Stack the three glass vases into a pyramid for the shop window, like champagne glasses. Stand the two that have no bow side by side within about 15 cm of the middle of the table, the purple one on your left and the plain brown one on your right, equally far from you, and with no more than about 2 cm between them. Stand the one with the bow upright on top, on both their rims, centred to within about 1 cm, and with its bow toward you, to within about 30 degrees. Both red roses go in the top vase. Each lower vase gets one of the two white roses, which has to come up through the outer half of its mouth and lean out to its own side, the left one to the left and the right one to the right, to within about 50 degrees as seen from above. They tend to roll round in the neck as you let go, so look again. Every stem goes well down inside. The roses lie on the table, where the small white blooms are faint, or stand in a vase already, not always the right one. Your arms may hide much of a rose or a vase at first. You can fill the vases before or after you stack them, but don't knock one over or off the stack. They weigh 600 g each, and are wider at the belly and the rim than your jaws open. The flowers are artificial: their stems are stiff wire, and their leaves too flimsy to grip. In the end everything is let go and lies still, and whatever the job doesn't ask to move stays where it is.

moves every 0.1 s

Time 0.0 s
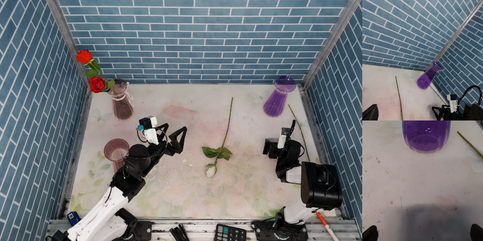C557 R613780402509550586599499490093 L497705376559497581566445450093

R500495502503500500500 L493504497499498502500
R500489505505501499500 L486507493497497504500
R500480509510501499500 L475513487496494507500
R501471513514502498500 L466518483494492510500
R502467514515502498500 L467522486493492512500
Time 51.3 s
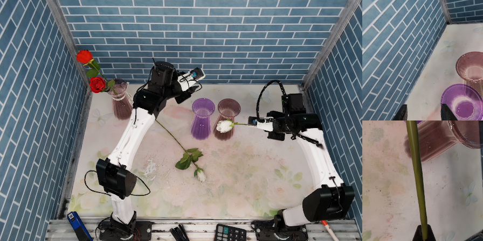C557 R583734393471584546517457589002 L515695419567540562546542422034

R492449523515515517499 L502423503510488477500
R491442526517518520499 L503414504510487474500
R493451522515514516499 L501428503511490479500
R491449522515514517499 L501434503509490478500
R489446522515514518499 L500436504507489477500
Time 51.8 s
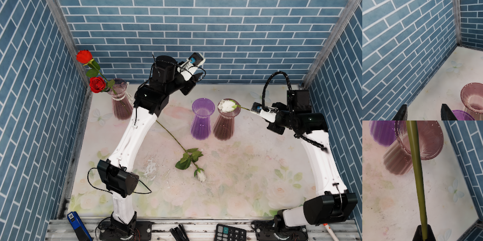C557 R581721397469574559540454579002 L517681421565528571564529429034

R488438525517516521499 L502430504507488473500
R489433526518518523499 L502426501508487471500
R491432526518519523499 L500432499508488471500
R492432525518520523499 L499436499508488471500
R496445521515515518499 L496445498509491477500
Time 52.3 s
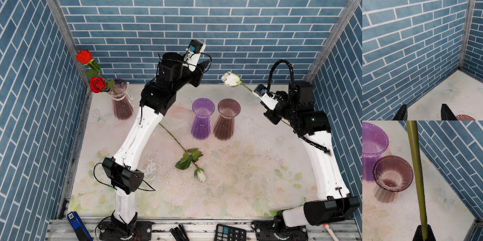C557 R576704402467560573564458564002 L521671423561516578578507438034

R497445522515515519499 L494452498510493480500
R497443523515516520499 L493457496511494483500
R497450521514513516499 L493459494511495486500
R496448524514514518499 L493460491511497490500
R497448525514516520499 L491453488513498491500
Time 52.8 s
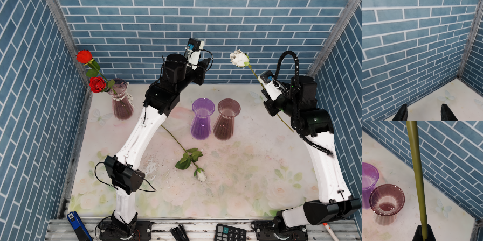C557 R574690405469548582580466550002 L522671425557513581582497442034

R495442528515517524499 L490453488514498492500
R494437527516518526499 L491453488514499493500
R496435526516518527499 L491454488514499493500
R497435525516518528499 L491457487513499494500
R498438524516517529499 L491461487512499495500
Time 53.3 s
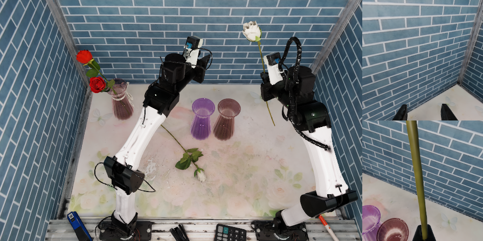C557 R571674411474533591593485532002 L521666425557506582582497443034

R499443523516516528499 L493468489509500496500
R501454519514513522499 L497482494506500498500
R501456517514512521499 L501497500
R501457516514511520499 L503507504
R500457515514510520499 L503509505
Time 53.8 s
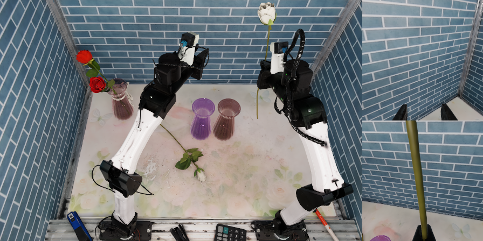C557 R569665415480523595598504519002 L519657422557497582582498443034

R501461514514508517499 L503509504
R501465513513508517499 L503509504
R500467513513508516499 L503509504
R499466513514507517499 L503509504
R499467513514507517499 L503509504
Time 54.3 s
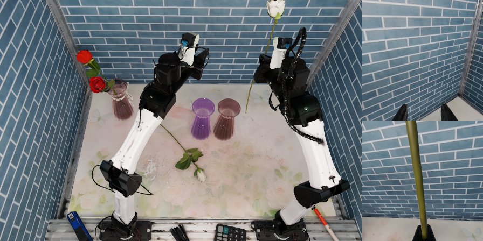C557 R568661417484517597598517513002 L519657422557497582582499443034

R500471512514507516499 L503509504
R499476512513507516499 L502508504
R500480511512506512499 L502506503
R502482509511505509499 L501504501
R504479507511504507499 L500502500
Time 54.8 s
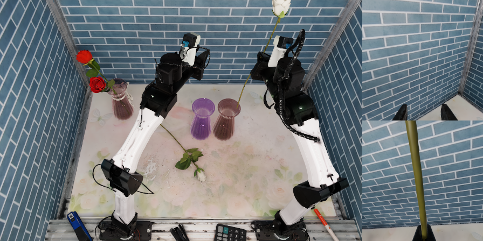C557 R567661419487513598596526509002 L520659423557499582582499443034

R503477505511503506499
R503476504511503506499
R503478504510503506499
R503480503509502505499
R502483502508501504499
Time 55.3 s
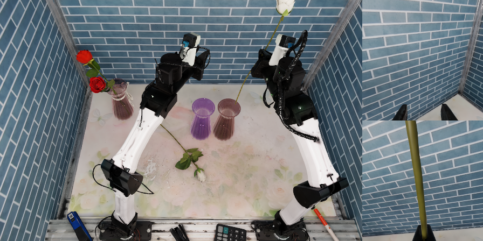C557 R567658420489508599595529508002 L520660423557499582582499443034

R501486502507500503499
R501488501505500502499
R501490499504500501499
R501493499
R501495499
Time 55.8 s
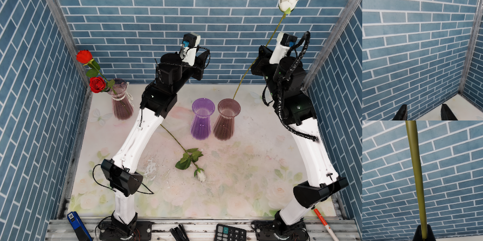C557 R567655421489503599595530510002 L520660423557499582582499443034

R501498499
R501499499
hold
hold
hold
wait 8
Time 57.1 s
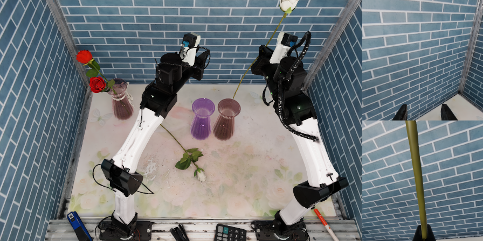C557 R567655421489502599595530510002 L520660423557499582582499443034

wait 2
R500508500499500500499 L499504499500501503500
R499515501 L498508498501502506500
R498530502498500501499 L496516496501503511500
R497539503 L495518492503505515500
R497533504 L492510490504505513500
R498529503503501503499 L490506488506506514500
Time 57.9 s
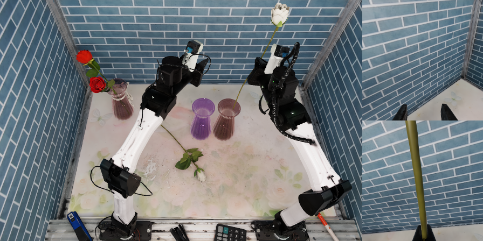C557 R567670421489509599596528508002 L520670423559509580580509440034

R498526502506501504499 L490507487507508515500
R498525499506501504499 L491510487506508516500
R498527499506501504499 L492514487505508517500
R497527500506501505499 L494517487505509518500
R497527499506500505499 L494517488505509517500
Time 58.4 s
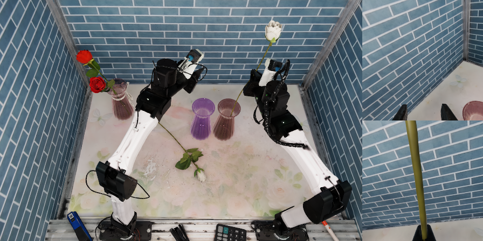C557 R566686422489509599596528508002 L517678421563519576571526435034

R496529499505500504499 L492518488505510517500
R496530499505500504499 L492518488505510517500
R496527498505500504499 L492517487505510516500
R497530498506500506499 L492520486505511517500
R499531498506500507499 L491525485505513519500
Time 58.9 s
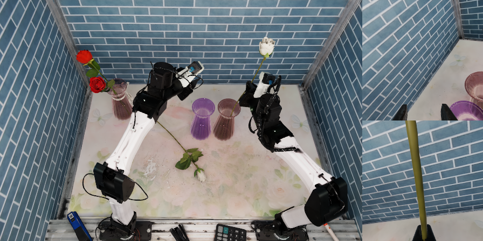C557 R566702422489509599596528508002 L514688419565530569557542429034

R500520497506501507499 L493517487504511515500
R503516497506501509499 L492521486504512517500
R507515498507501511499 L492525485504513518500
R509525497505500512499 L490534484504515521500
R508531497504500512499 L488538484503516522500
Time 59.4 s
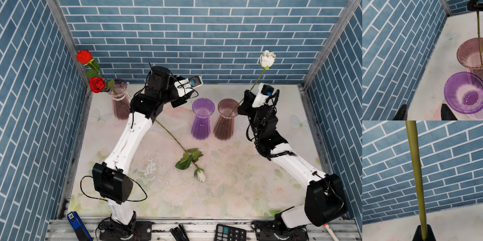C557 R567713421489506599593535508002 L511701416565544562535554424034

R505527498505500512499 L488538483503517523505
R502524499505499511499 L488537483503518523505
R500517501504499508499 L488539482502518523500
R500513502502499506499 L488543483501519522500
R500508502501500504540 L488546483499519523500
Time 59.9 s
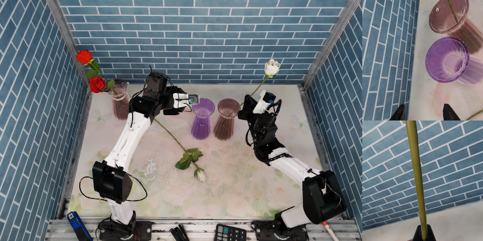C557 R568718420489500599590542510009 L506715412561560551503563422039

R500509501500500503540 L488548484498519522500
R500512501499500502531 L488550485497519523500
R500513501499500501507 L487556487495518523500
R500513501 L485559488494517524500
R500511501 L483559488493517525500
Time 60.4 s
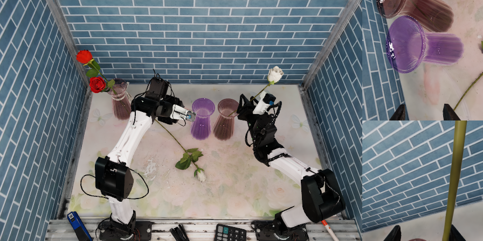C557 R568720420489499599589544510046 L502730408553575539470560426039

R501505491 L482558487493517525500
R503501482 L483557487493517525500
R504499468 L484554486492515523500
R507490458 L485551487492514521500
R505486455 L488545487492513518500
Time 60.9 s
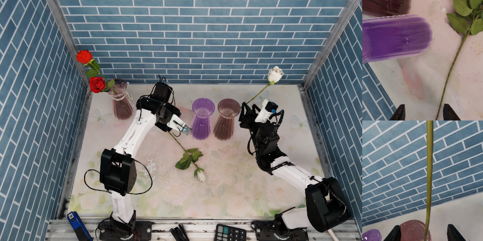C557 R570722411489500599589544510046 L496746406537588529444546432039

R505492454501497498500 L490546487492512518500
R507501455498494493500 L490549487492512518500
R506508462496493491500 L491546488492510516500
R504510466496488486500 L493543490492508513500
R502515469496484482500 L495538494494507510500
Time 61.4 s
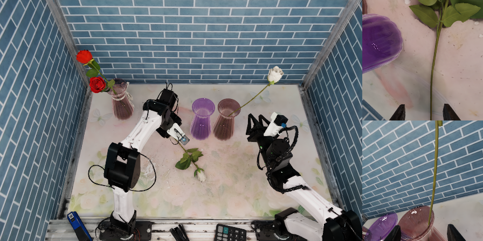C557 R573718395481496598590540519046 L494760404524595521429532438039

R503520468495480479500 L497528495495505507500
R500520467496477478500 L498520494495503505500
R496520466496474478500 L498514494495502503500
R493523465495473478500 L498512493495501503500
R491525464494471479500 L498512492494501503500
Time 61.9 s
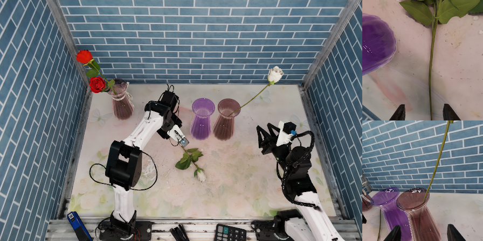C557 R579720385461502592590520537046 L493763404522595521426530440039

R490525462494470480500 L498512491494501503500
R489523461495470483500 L499511492494501502500
R488518461496471485500 L499507493496501501500
R486510466498475489500 L499503495
R487504469500478492500 L499500496
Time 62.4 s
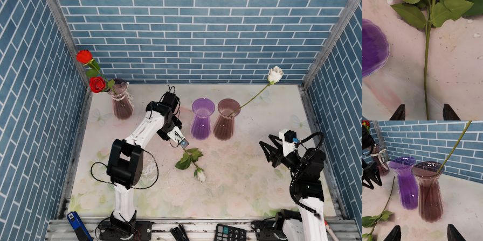C557 R580728375441515579580508559046 L493766403520596518425527439039

R489502472500481494500 L500500497
R492502475500483495500
R493500478500486496500
R492501480500487497500
R492500483499489498500
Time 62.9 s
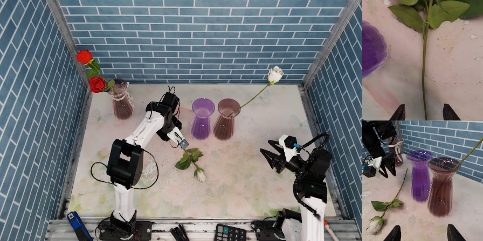C557 R579728369431517570571501570046 L493766403520597517425526439039

R494501484499490499500
R495500484499491500500
R495501484499491500500
R494499487498493501500
R494498489498494501500
